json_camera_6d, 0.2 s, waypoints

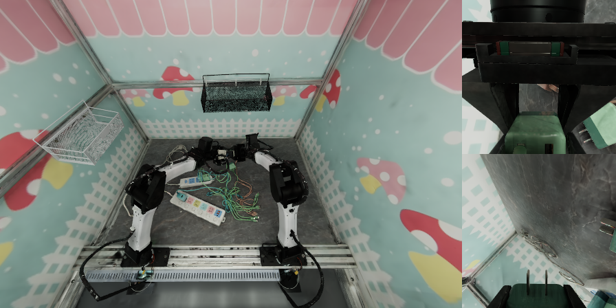R -2 -6 896, -73 2 69, 5 100 3, 40. L -21 -4 875, 72 -9 69, 8 100 5, 41. Camera 795, 0 -63 -77
{"right": {"position": [-0.002, -0.006, 0.896], "rotation": [0.686, -0.060, 0.725, 0.054, 0.998, 0.032], "gripper": 0.040}, "left": {"position": [-0.021, -0.004, 0.875], "rotation": [0.694, -0.015, -0.720, 0.075, 0.996, 0.051], "gripper": 0.041}}

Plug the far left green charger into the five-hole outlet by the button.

{"right": {"position": [-0.003, -0.009, 0.895], "rotation": [0.682, -0.063, 0.729, 0.046, 0.998, 0.043], "gripper": 0.058}, "left": {"position": [-0.021, -0.003, 0.875], "rotation": [0.693, -0.021, -0.720, 0.075, 0.996, 0.043], "gripper": 0.000}}
